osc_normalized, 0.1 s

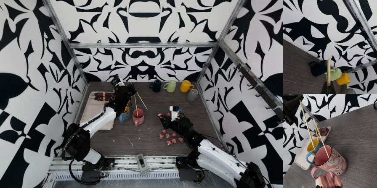R 242 -102 199, 71 65 -26, 42 -70 -58, 17. L 442 84 291, 93 -30 -19, -6 -64 76, 3. Camera -128 41 909, 62 -2 -78, -2 -100 1

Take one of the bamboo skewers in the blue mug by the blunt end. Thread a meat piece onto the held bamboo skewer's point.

[0.015, 0.009, 0.061, 0.095, -0.022, -0.063, 0.71, 0.002, 0.012, -0.011, -0.106, 0.052, 0.023, 1.00]
